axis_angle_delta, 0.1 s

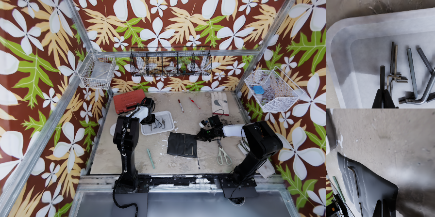R 277 -120 17, 12 68 -73, -12 -71 -69, 0. L 408 212 38, 20 2 -98, 4 -100 -1, 4. Camera -118 114 892, 61 -1 -79, -5 -100 -2

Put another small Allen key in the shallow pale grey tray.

right position: -0.3 -0.6 -1.5; rotation: -0.92 0.36 -0.13 3.7
left position: 0.7 -0.2 1.1; rotation: -0.29 -0.91 -0.29 2.1; gripper: 0.0
